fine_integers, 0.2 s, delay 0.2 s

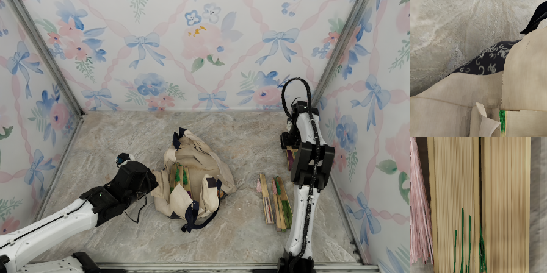R 504 -437 18, 7 -13 -99, -5 -99 13, 63. L 293 131 145, 73 -22 -64, 25 -79 56, 2. Camera -122 -52 876, 63 0 -77, 0 -100 0
50435,-43748,1807,30108,-694,1169,6325,29295,13107,14544,24166,6483,9884,232

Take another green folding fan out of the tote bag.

48585,-36482,12560,30472,273,4508,6376,29295,13107,14544,24166,6483,9884,0
